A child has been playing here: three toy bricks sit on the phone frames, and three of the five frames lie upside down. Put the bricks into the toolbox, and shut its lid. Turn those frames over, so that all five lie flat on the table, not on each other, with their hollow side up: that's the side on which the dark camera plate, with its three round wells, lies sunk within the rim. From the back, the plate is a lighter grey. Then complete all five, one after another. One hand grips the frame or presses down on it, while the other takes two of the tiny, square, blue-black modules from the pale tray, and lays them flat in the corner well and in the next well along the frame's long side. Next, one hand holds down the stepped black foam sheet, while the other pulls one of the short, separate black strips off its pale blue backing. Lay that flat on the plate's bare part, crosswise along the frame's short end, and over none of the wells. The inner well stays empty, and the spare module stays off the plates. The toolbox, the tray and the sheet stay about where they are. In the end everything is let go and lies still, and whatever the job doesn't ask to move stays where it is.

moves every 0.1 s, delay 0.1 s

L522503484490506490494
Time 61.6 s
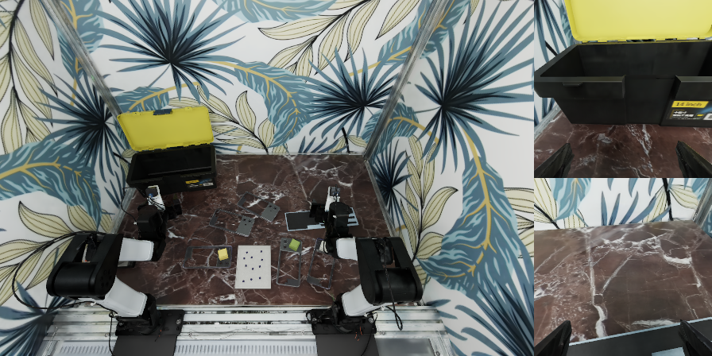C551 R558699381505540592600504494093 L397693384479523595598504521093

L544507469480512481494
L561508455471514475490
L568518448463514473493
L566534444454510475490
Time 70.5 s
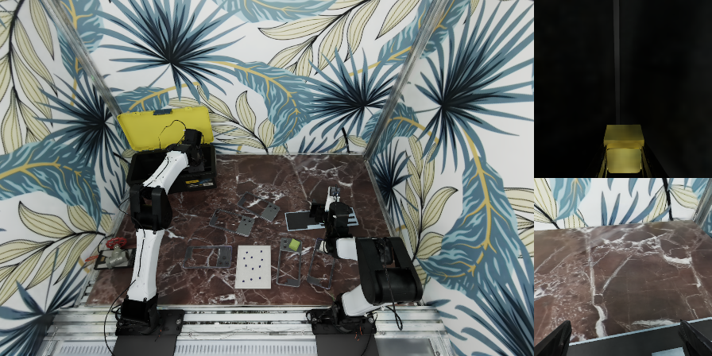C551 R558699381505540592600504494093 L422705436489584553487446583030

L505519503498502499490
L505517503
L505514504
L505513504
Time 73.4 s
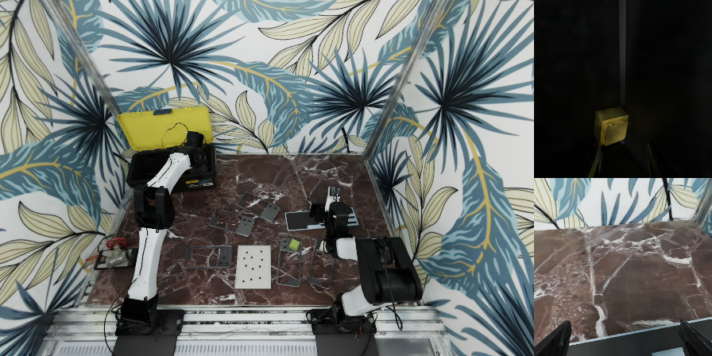C551 R558699381505540592600504494093 L424709438491585552487447584042

R534487460477505492500 L500462499507500499500
R548479443468506492500 L500439500511500498500
R551484435461506494500 L501413503517500497500
R547506425452503500500 L501393505521500497500
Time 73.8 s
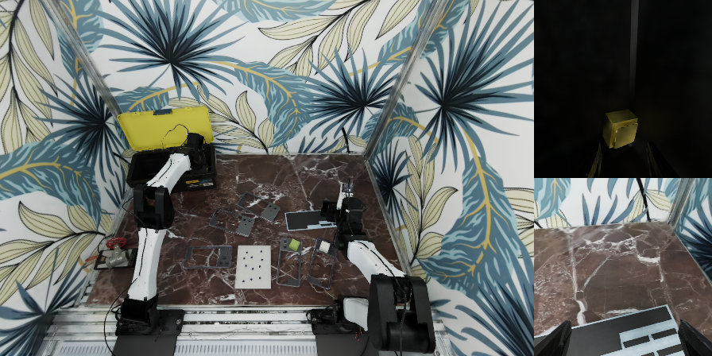C551 R570686373515547587599497485093 L423708436491585552488448584042

R541521416447500506500 L500390502522500497500
R536520412449498513500 L500397497521500497500
R531509412454497518500 L499404494519500497500
R510510436467494517500 L501415483516500497500
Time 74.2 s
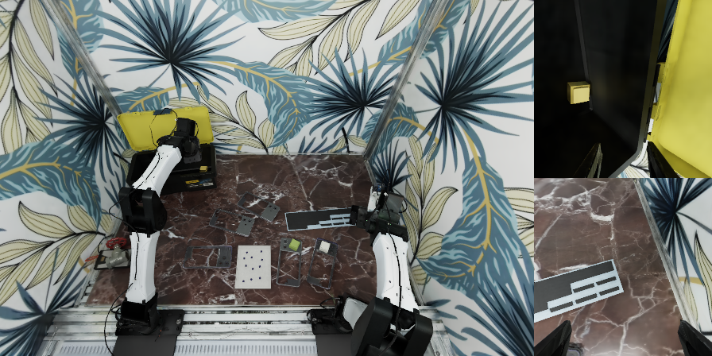C551 R590682353522577560597491476093 L423682437493575565486434574042

R490513459478492514500 L502423473514500498500
R475515477487490511500 L507442450507500498500
R480510487493493508500 L510455434503499499500
R487506493496495506500 L520468427500499499500
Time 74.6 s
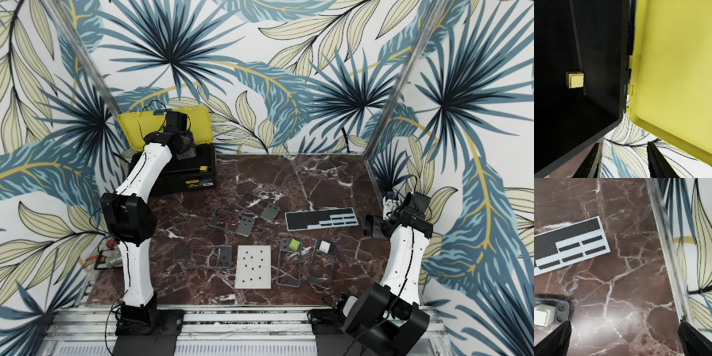C551 R594684341513589543598497478093 L423668426494572569486431571042

R489504495497496505500 L525475427499498500500
R492503497498497503500 L534486435497509506500
R496502498 L540497439496521512500
L549506446496531517500
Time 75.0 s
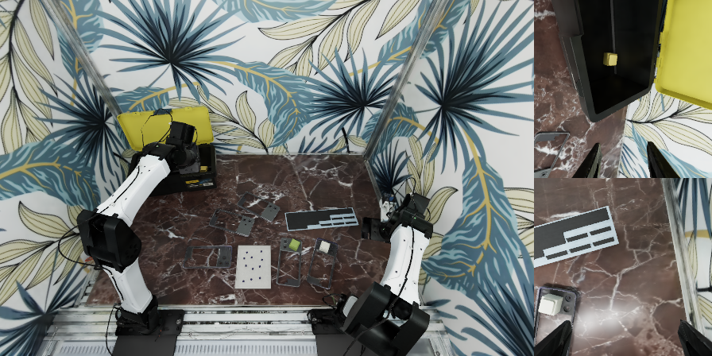C551 R591685340507591541598500482093 L435665404498576564493436576042

L556511450496538520500
L563510455498542521506
L565511456499544521506
L564512456500544521505
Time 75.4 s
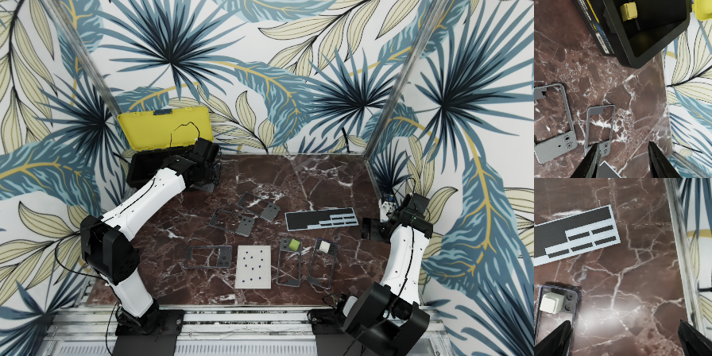C551 R590685340507591541598501483093 L456672387508582557536445575045

L563515457500545521500
L563520459500545521500
L564526460499545522500
L565524461500546521505
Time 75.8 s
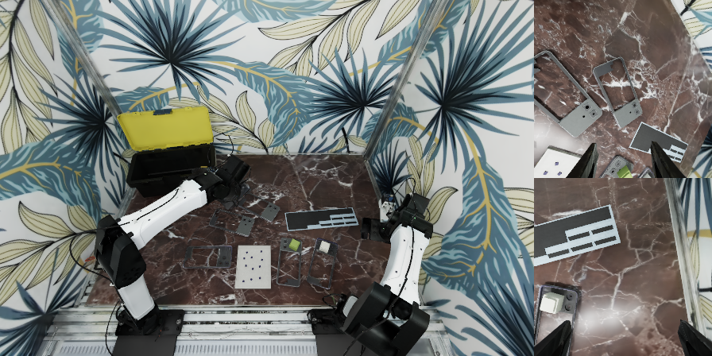C551 R590685340507591541598501483093 L478679372517586548576458549048

L568517462502547518505
L568514462503548516500
L568514461502548516500
L568517460502549516500
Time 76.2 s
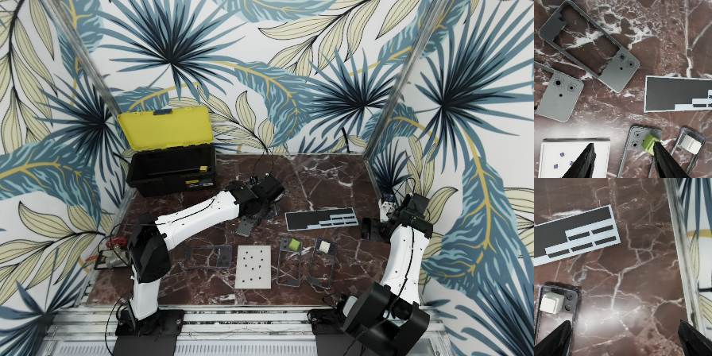C551 R590685340507591541598501483093 L501688358521590538597476505053

L567519460502549516500
L550524466500540515505
L534528474499531514505
L511533485497519513500
